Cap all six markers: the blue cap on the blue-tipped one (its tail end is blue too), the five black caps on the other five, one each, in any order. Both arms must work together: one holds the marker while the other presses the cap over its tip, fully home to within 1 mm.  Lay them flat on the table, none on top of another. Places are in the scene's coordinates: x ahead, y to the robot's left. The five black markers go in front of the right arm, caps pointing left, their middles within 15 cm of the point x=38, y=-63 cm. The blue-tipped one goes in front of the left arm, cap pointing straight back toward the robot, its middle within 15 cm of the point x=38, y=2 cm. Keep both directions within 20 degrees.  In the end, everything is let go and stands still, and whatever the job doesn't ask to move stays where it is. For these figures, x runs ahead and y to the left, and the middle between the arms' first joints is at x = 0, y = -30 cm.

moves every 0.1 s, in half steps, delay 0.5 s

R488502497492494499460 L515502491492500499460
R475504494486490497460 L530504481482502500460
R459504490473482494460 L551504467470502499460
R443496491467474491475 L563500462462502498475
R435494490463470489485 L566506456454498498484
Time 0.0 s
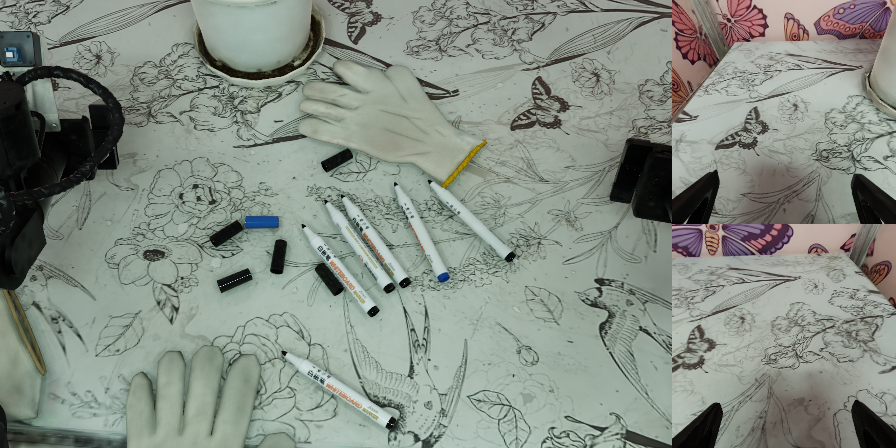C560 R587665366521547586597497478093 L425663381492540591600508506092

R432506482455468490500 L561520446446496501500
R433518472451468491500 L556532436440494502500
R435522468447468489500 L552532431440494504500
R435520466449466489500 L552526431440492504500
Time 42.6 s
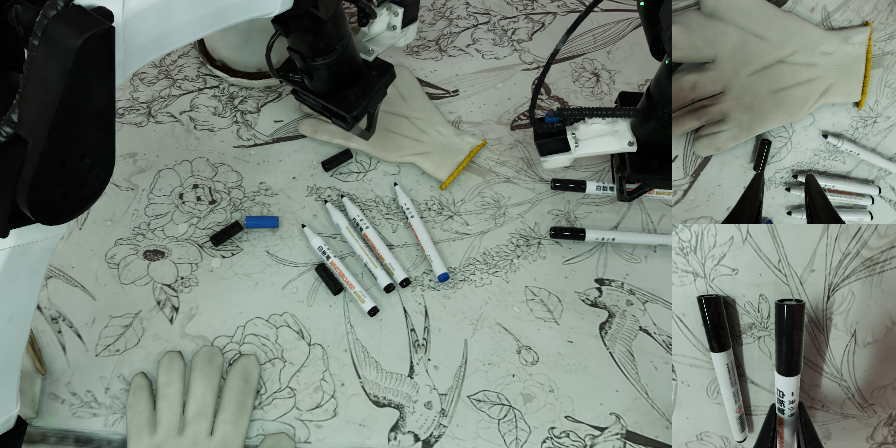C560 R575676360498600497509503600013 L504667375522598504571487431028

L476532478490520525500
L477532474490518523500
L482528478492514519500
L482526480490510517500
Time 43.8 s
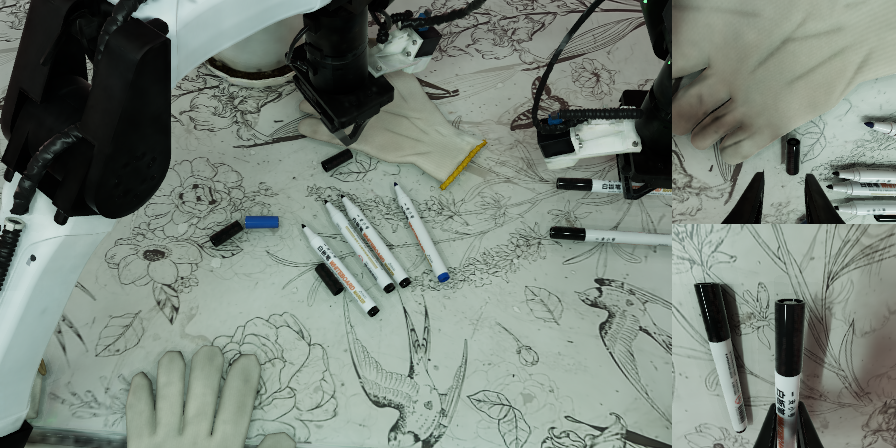C560 R576675360501600499508501600013 L500672377503600502554500416028

L497504494
L498504496
L498502498
hold
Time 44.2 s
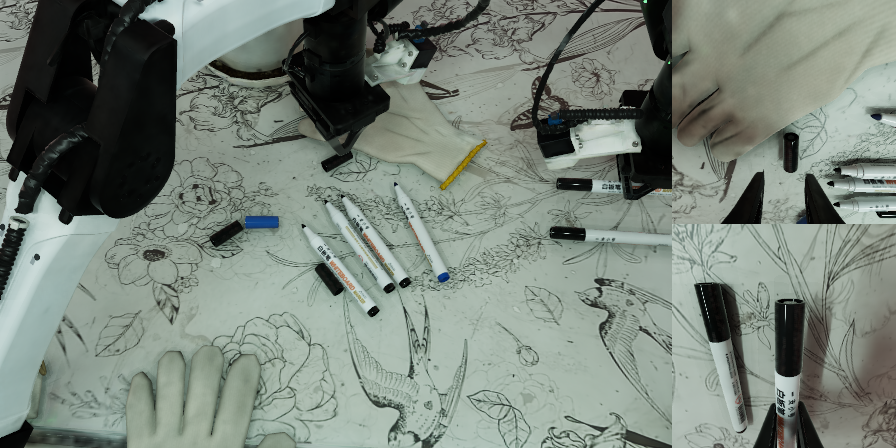C560 R576675360501600499508501600013 L498673375500600499554500416028

hold
hold
R500512500 L508510499500502498500
R500522500 L516522498
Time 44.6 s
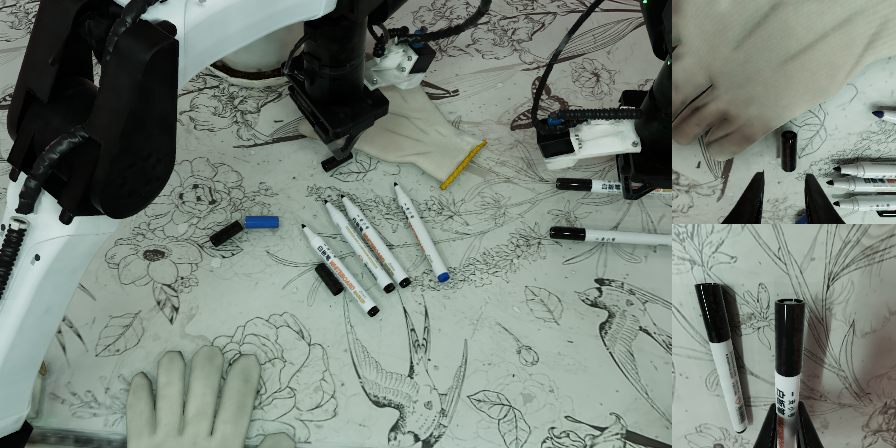C560 R576675360501600499508501600013 L498674374499600499554499416028

R500530500 L516532498
R500532502 L514538501
R501532506 L506542501
R501530506 L505538506
R500526504 L502534504
R500524502 L502530504
R500520500500500500524 L502526504
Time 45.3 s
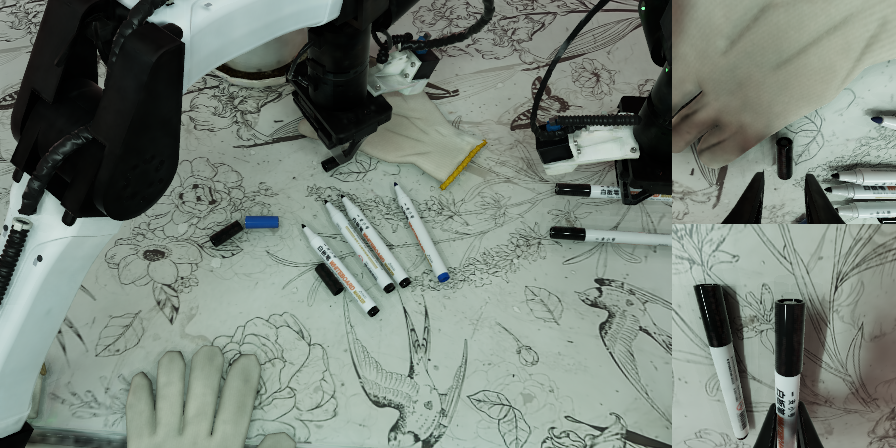C560 R576677359501600498508501600013 L499677373499600498553499415028

R500520502500500500524 L500524502
R500514502500500500519 L500524502
R500508504 L500524502
R501490506 L500520502500500500485
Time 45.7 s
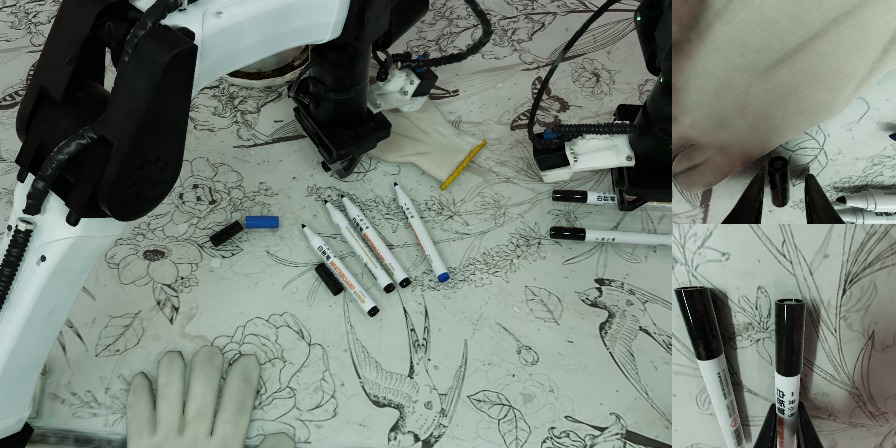C560 R576680359501600499508501600013 L499682373498600498553499415028

R501472506 L500518504500500500485
R495446511498506500500 L500516502498500500479
R491422515500512500500 L502510504498500500487
R467422507500520500500 L502494504498500500488
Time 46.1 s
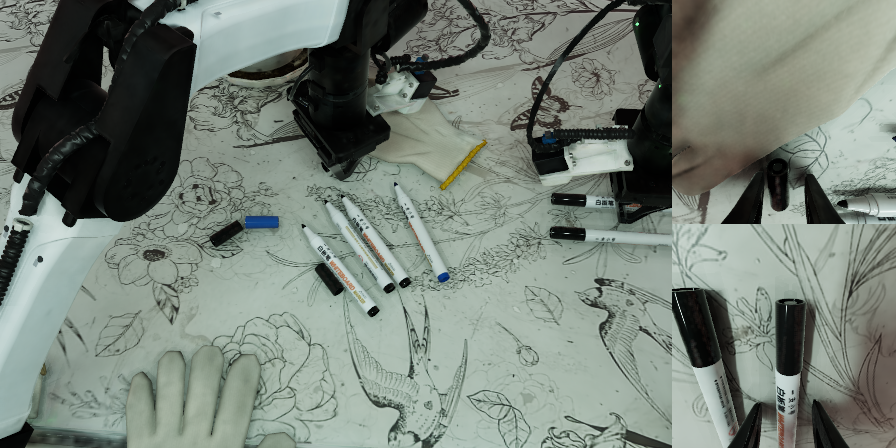C560 R576681359501600499508501600035 L499682373499600499553499415028

R445430493500528500500 L504478504500500500488
R428452479498534500493 L502450502500496496488
R422466479500540500493 L500426500499492494490
R422476483502544500500 L489416485499484486490
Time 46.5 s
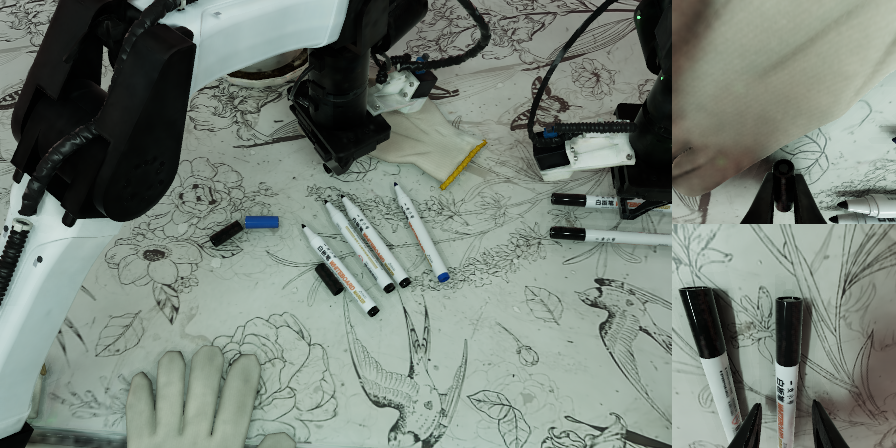C560 R575677360501600499509501600035 L499682373499600499553500415013

R422482485504546500500 L477408470500476480490
R422484483504546500500 L465414451500470474490
R422486483504548502500 L463424451503466468490
R424488483504548502500 L464444459507462465490
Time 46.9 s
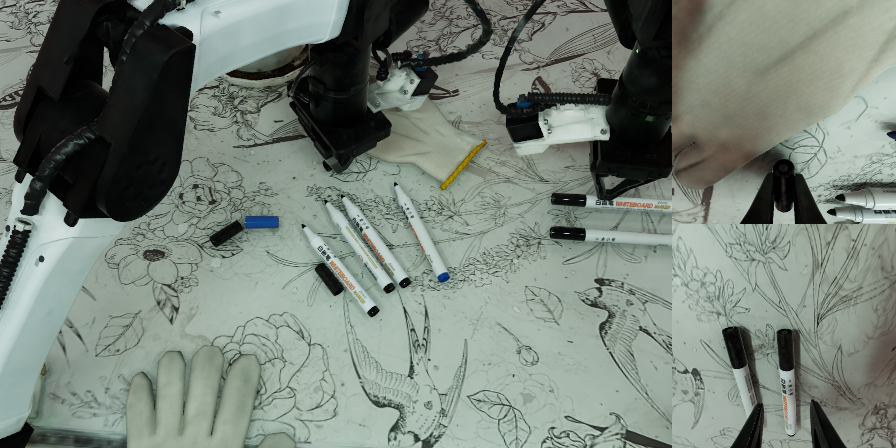C560 R564670359501600497519502598029 L499680373498600498553499415013

R422488485504548502500 L468458461507462465490
R420488487504548502500 L473464464507462463490
R419490490504546502500 L475464464509462463490
R417490494504546502500 L475462464509462463490
